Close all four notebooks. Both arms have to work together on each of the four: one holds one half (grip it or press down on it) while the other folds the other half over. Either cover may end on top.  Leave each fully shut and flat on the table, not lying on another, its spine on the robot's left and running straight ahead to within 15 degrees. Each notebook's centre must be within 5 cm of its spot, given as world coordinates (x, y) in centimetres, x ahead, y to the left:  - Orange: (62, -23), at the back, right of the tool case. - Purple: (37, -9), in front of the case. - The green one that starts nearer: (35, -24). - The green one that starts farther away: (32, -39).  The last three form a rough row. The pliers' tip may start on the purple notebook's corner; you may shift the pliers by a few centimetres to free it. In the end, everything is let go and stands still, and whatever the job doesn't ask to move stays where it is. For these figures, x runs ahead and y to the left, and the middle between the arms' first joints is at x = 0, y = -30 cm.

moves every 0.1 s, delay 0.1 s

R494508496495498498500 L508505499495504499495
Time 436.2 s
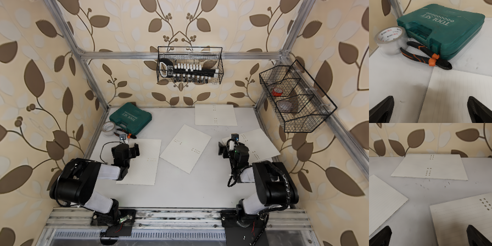C550 R564699378491534594600503508094 L416705377476546586597509522094

R488516491491495496500 L517511498490508498495
R476518487487490493500 L530508502487513497486
R467515485487487491500 L542501508487517495488
R473509489490489492500 L536497508491514495494
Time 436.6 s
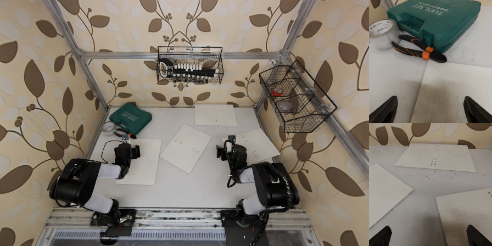C550 R560704375487543590599501514094 L421707377482553583598510515082

R473505491491488491500 L536497508491514495487
R473505492491488491500 L537498507490515495487
R472502493493488492500 L536495509492514495493
R469501492493487491500 L539495512492515494487
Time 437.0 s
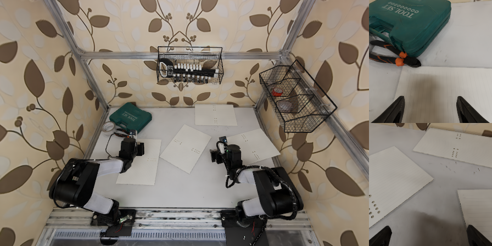C550 R550706372478552582596496528094 L432705381496559581600506500066

R468502491492487491500 L541500510490516495487
R471500493494488492500 L537503508490515496493
R470499493494487491500 L540501508490516496487
R469501491493486491500 L541501509489517496487
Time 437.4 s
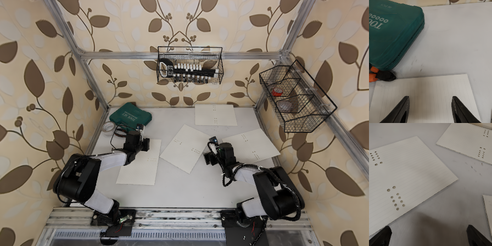C550 R539707369471560575590492542094 L443702385511563577599500486051

R471500492494488492500 L537502508490515496493
R470502491492487491500 L539503508490517496487
R468506489490486490500 L541505506489518496487
R472507490491488491500 L537504505490516497493
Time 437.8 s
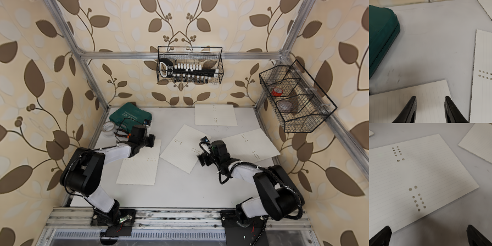C550 R529706366465566567583489555094 L454701390524567570596494473033

R471507489491487491500 L539504506490517496487
R469509487490486490500 L541505505489518496487
R473507489492487491500 L536506505491516497493
R469504490492486492500 L538506505491517497491
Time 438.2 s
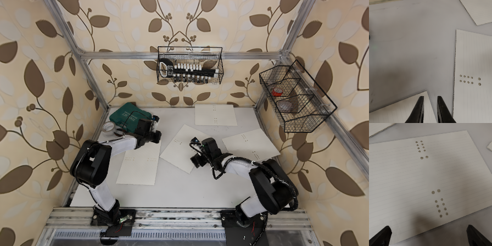C550 R519707364462574556573488567094 L465701395536571560591488460017

R468504490492486491500 L539506506491517497491
R470503492493487493500 L534504508492515497500
R468502492494487493500 L536506508492515496495
R468503491493487493500 L538508507491516496495
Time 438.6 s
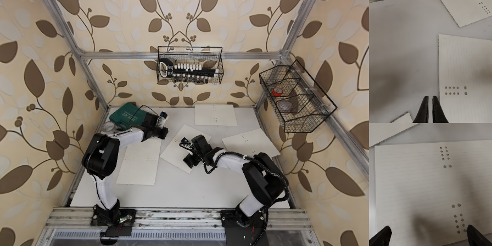C550 R509707362460579547563487576094 L476702399546573551584483449003

R470502493494488494500 L535508506492515497500
R475502494495490496500 L537509506491516497500
R482503494496492497500 L537510505491516497500
R485503495496493497500 L534508506492515497500
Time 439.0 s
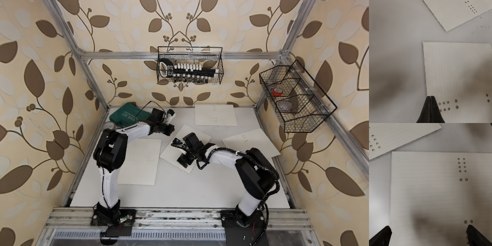C550 R500706362460582540555487582094 L486703405554573541577477440000

R488502495497494498500 L531511503492514497500
R492501496498496499500 L526511499492513498500
R495501496498497500500 L523510500493512498500
R495501497499497500500 L520509498493511498500
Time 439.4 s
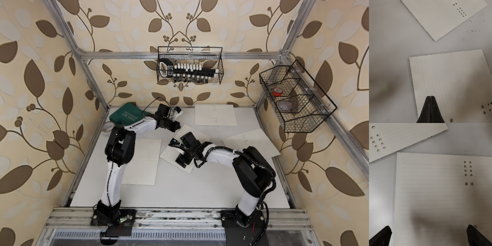C550 R498707361460584538552487584094 L495704410560573532569473433000

R495501497499497500500 L517508496494509498500
R495501497499497500500 L513508494495507499500
R495501497 L512508494495507499500
R496500498 L512507495495507499500
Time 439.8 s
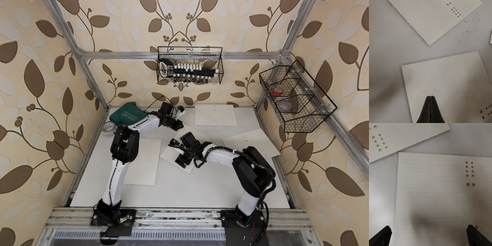C550 R497707361460584537551487585094 L499705411563573527565470430000

R498500499 L512507496495507499500
L512509495494507499500
L511509494494507499500
L509509492495506499500
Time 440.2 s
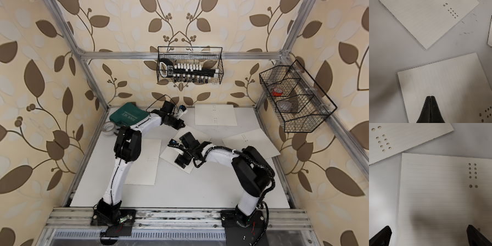C550 R497707360459584536550488586094 L502705413564573524562469428000

L506508491495505499500
L504506491496504499500
L504505493497503499500
L504505494497503499500
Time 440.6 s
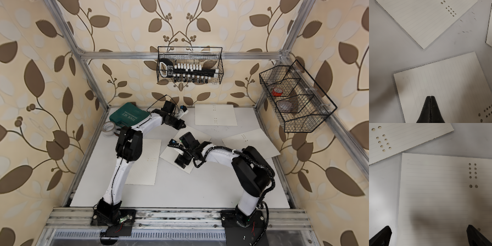C550 R497707360459584536550488586094 L503706412565573521561467428000

L504505494497503499500
L504505494497503500500
L503504496
L502502497
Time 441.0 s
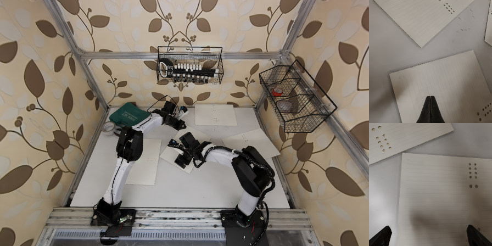C550 R497707360459584536550488586094 L504707411565573519559466427000

hold
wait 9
R500503499 L500502499
R500507497 L500506497
R500515494500502500500 L501513493501501499500
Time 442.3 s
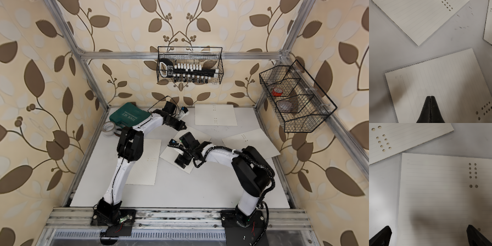C550 R497707360459584535550488586094 L504708410566574517558465427000

R500522490 L501519489
R501519491 L502511492
R501518494 L505501496504501498500
R500514498501503502500 L506494501506501497500
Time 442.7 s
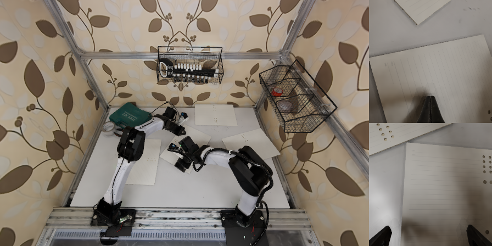C550 R497712357460585534549489586094 L503717407564575514559463428000

R500513498501503501500 L504496499505501498500
R501513498501503501500 L502499498503501499500
R500511499501503501500 L501502497
R501509500 L500503496
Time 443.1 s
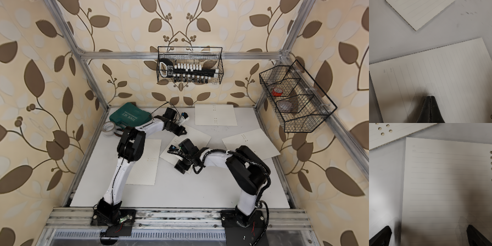C550 R496716357459585534550489586094 L504717407566573516557464426000

R501508500 L499506496
R502507500 L497509495
R502507499 L495510494
R503506499 L494512494
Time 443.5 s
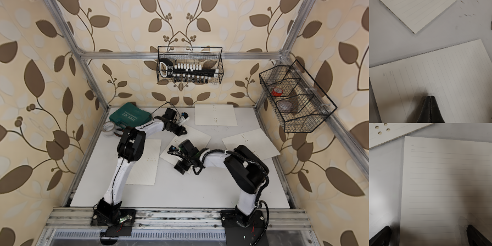C550 R496717357459584535551489585094 L505717408568572517556465425000

R503506498 L493513493
R504506498 L492513493498499503500
R504506498 L492513493498499503500
R504506498 L492513493497498503500
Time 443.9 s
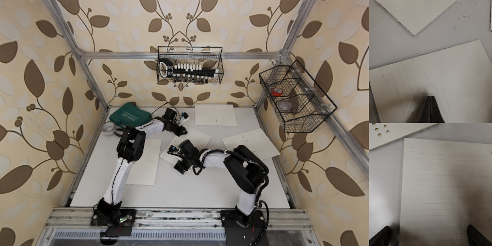C550 R495717357458584536551489585094 L505717408569570518555465424000

R504506497 L492513493497499504500
R504506496 L492513492497499504500
R504506496 L492513492496499504500
R505506496499500497500 L493512493496498504500
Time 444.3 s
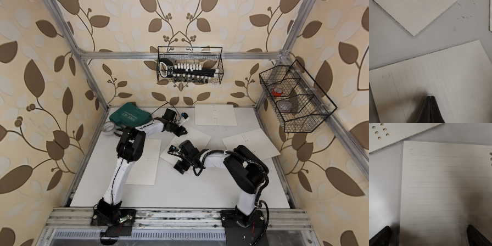C550 R495717357457583537552489585094 L506717408569570518554466423000

R505506496499500497500 L493512494496498504500
R505506496499499497500 L494511493496499504500
R505506496499499497500 L495511494496499503500
R505506496498499497500 L495511494496499503500
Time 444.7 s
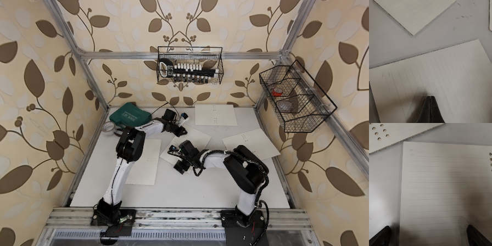C550 R495717358457582537553489584094 L505717408569570519554466423000

R505506496498499497500 L495511494496499503500
R505506496498499497500 L495511495496499503500
R505506496498500497500 L496510495496499503500
R505506496498499497500 L496510495496499503500
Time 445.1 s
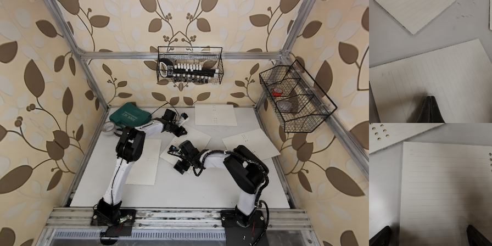C550 R495717358457582537553489584094 L505717407569570519555466423000

R505505496498500497500 L496510495496499503500
R505505496498499497500 L496510496496499503500
R505505496498500497500 L496510496496499503500
R504504497 L496510496496499503500
R504504497 L496510496496499503500
R504504497 L496510496496499503500
R504504497 L496510496496499503500
R503504497 L496510496496499503500
R503504497 L496510496496499503500
R504504497 L496510496496499503500
R503504497 L496510496496499503500
R503504497 L496510496496499503500
R503504497 L496510496496499503500
R503504497 L496510495496499503500
R503502502 L495510497496499503500
R504500507 L494510499496499503500
R505500510 L495509499496499503500
R506500512 L496509499497500502500
R507500514 L497509499498500502500
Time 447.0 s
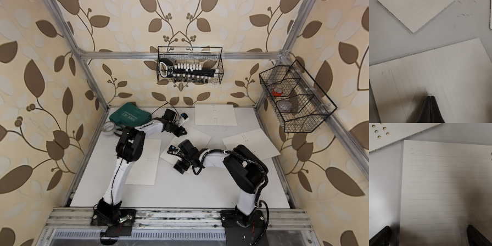C550 R495717358458584536551489585094 L505717407568571518555466424000

R509499516 L498509500
R508499515 L498509500
R508498517503502500500 L498509500
R507497518504502500500 L498509500
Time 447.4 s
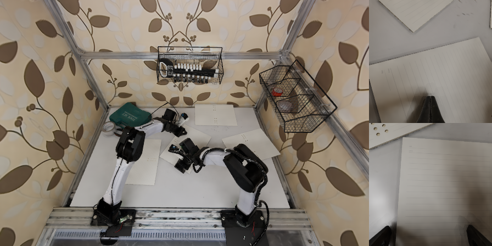C550 R496718358457584533550492586094 L505717407568571518555466424000

R507497518504502500500 L499509501
R506496517504503500500 L499509501
R506495517504503500500 L500508502
R505494517504504500500 L500508503
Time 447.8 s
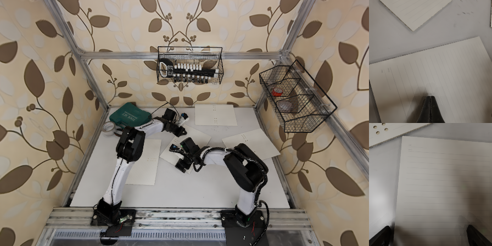C550 R496718358457584532549492587094 L505717407568572517555466424000

R505494516504504500500 L501508504
R504493516504504500500 L501508504
R503492516505504500500 L502508505
R503492516505504501500 L502508506
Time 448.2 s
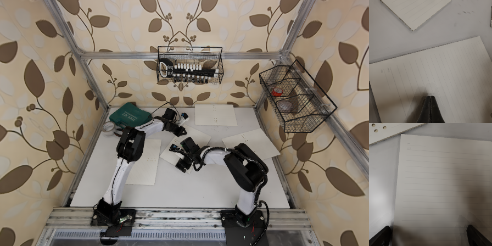C550 R497718359458585531549492587094 L505717407567572516555465425000

R503492516505504501500 L502508506
R502492516505504501500 L502508506
R502492516505504501500 L502508506
R502492516505504501500 L502508506
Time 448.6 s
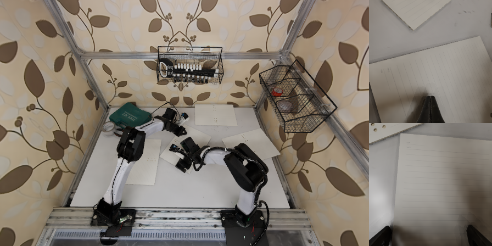C550 R497718359458585531549492587094 L505717407567573515556465425000

R502492516505503501500 L502508506
R501492515505503501500 L502508506
R501493514504503501500 L502508506
R501493513504503502500 L502508506
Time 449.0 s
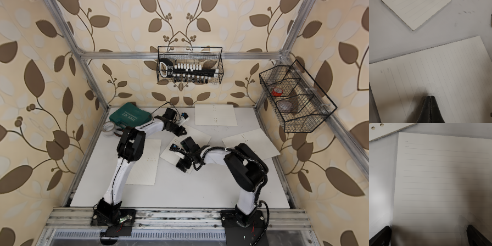C550 R498718359459586531549492587094 L505717407567573515556465425000

R500493513505503502500 L502508505
R499493512505502502500 L502508505
R499493512505502502500 L502508505
R499493512505502502500 L502508505
R499493512505502502500 L502508505
R499493512505502502500 L502508505
R499493512505502502500 L502508505
R499493512505502502500 L502508504
R499493512505502502500 L502508504
R498493512505502502500 L502508505
R498492512505502502500 L502508504
R499491512505502502500 L502508504
R499490512505502502500 L502508504
R498490511505502502500 L502508504
R498490511505502502500 L502508504
R498490511505502502500 L502508504
R498490511505502502500 L502508504
R498490511505502502500 L502508504
R498490511505502502500 L502508504
R498490511505502502500 L502508504
R498490511505502502500 L502508504
R498490511505502502500 L502508504
R498490511505502502500 L502508504
R498490511505502502500 L502508504
R498490511505502502500 L502508504
R498490511505502502500 L502508504
R498490511505502502500 L502508504
R498489511505502502500 L500508503
R498488511505502502500 L499509503
R498480512507502500500 L497509502
R499472512510502499500 L496509501
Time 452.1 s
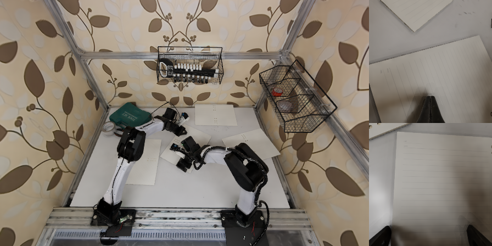C550 R499718359460586531549492587094 L505717407567572516556465425000

R498465513512502498500 L496509501
R497459513515501498500 L496509500
R493453514517500499500 L496510498
R488448514519499500500 L496510497
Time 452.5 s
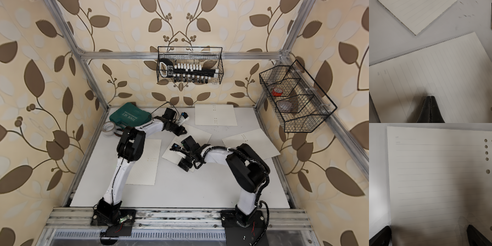C550 R503716360469588535550484585094 L505717409568571517555466424000

R484444515520499502500 L496510497
R482442516521498503500 L496510496
R483443517522498503500 L496510496
R483443518523499503500 L496510496
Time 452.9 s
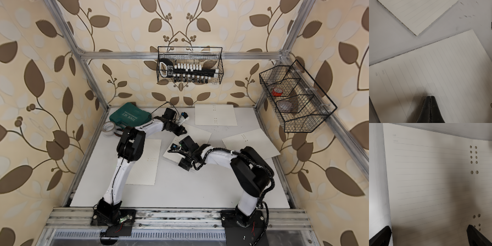C550 R504711361476587543546471584094 L505717409568571518555466423000

R484444520525499502500 L496510496
R484445520526499502500 L496510495497499501500
R483448520523500504500 L496510495497500501500
R482454518524500505480 L497510495497500501500
